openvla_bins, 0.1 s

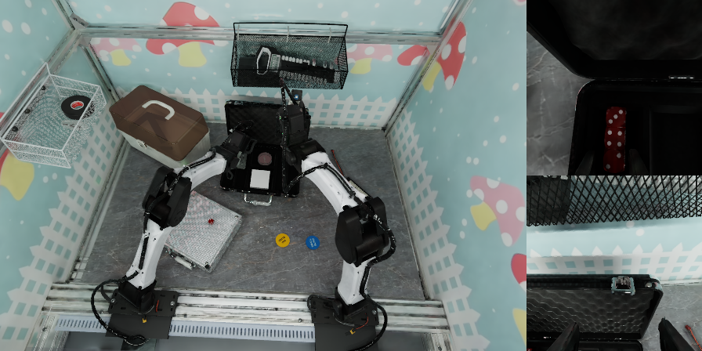R 97 -193 909, 8 -60 80, 100 9 -3, 60. L -120 -72 1118, -8 -12 99, 99 13 9, 23. Camera 945, 2 -53 -85

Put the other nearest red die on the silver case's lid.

128 128 128 128 128 128 154 128 128 128 128 128 128 42
